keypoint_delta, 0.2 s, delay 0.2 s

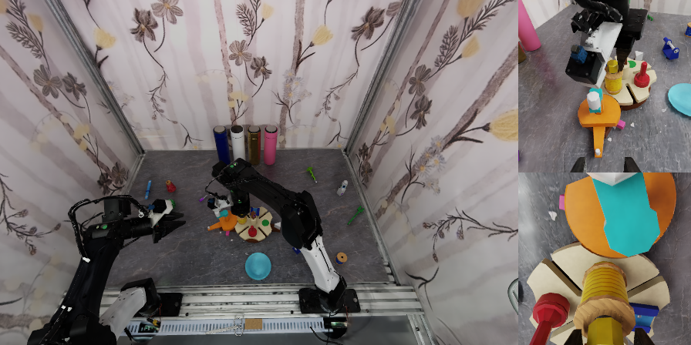R -64 752 431, 3 100 0, -9 0 100, 34. L -261 666 350, 83 39 41, 42 7 -91, 25. Camera 877, 0 77 64, 100 0 0

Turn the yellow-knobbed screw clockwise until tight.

R499500499543499527451501475 L500500500502500495498500503
